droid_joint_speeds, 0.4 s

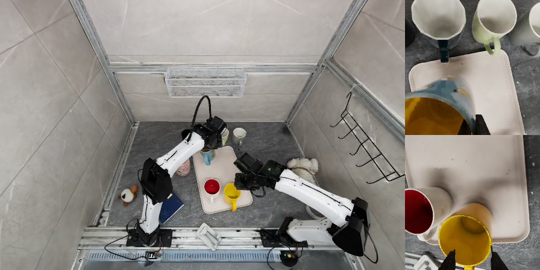R joints 47 75 63 -59 3 46, 196 -107 157, 25 21 -95, 4 -98 -20, 35. L joints -39 116 112 -58 -9 -39, 399 9 192, 46 -18 -87, -1 -98 19, 7. Camera -116 68 891, 64 0 -77, 0 -100 0

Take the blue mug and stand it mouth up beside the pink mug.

[0.12, 0.12, 0.07, -0.07, 0.10, 0.03, 0.63, -0.01, 0.21, 0.13, -0.02, -0.07, 0.00, 1.00]
